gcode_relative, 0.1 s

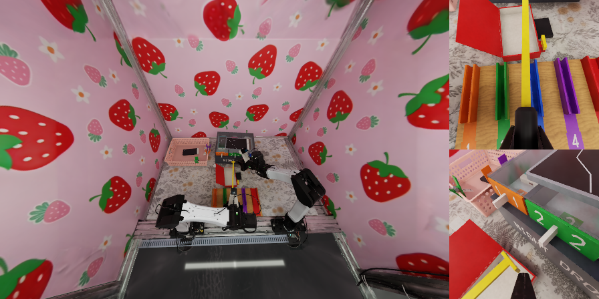R 394 -26 123, 57 67 -48, 65 -72 -24, 0. L 105 34 129, 69 -6 -72, -9 -100 -1, 20. Camera -119 87 893, 63 -2 -77, -3 -100 0

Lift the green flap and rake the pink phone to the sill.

T1 G91 G1 X1.5 Y0.4 Z-12.8 A-0.2 B-1.8 C0.3 S0.0
T2 G91 G1 X0.6 Y-0.1 Z-0.3 A0.0 B0.0 C0.0 S0.0
